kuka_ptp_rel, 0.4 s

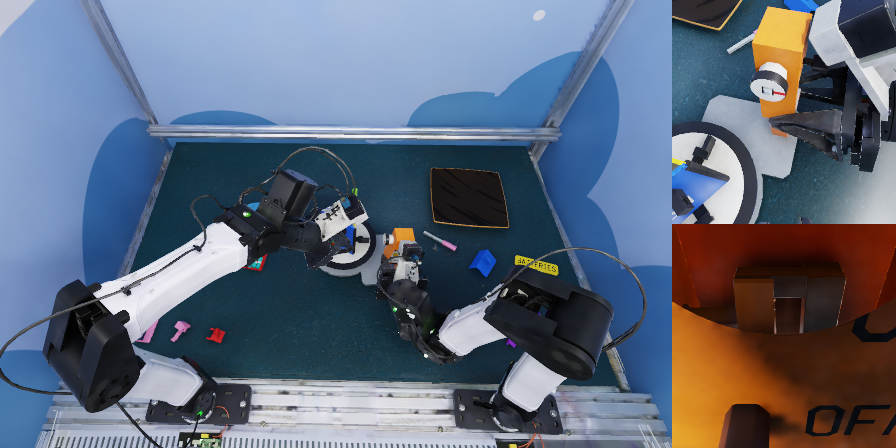R joints 56 98 20 56 45 24, 298 -92 94, 96 11 -26, 8 -99 -13, 39. L joints -37 82 64 -30 25 25, 267 18 208, 24 -70 -67, -95 -32 0, 10. Camera -123 27 847, 57 2 -82, 2 -100 0

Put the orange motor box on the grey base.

R: PTP_REL {A1 -0.07, A2 0.05, A3 -0.06, A4 0.14, A5 -0.06, A6 -0.03}
R: GRIP(26.6)
